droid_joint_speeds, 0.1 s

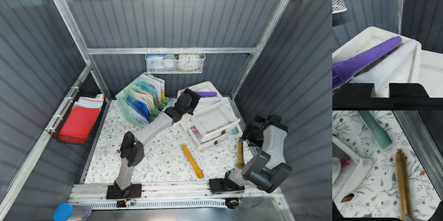R joints -42 78 66 -64 -13 -8, 195 -438 144, 33 0 -94, -50 -85 -17, 55. L joints -48 119 111 -12 0 1, 413 -148 254, 64 -69 -34, -74 -67 -1, 0. Camera -107 54 899, 62 -3 -79, -6 -100 -1

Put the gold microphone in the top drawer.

[0.17, 0.61, -0.20, 0.49, 0.39, -0.02, 0.26, 0.00, 0.00, 0.00, 0.00, 0.00, 0.00, 1.00]
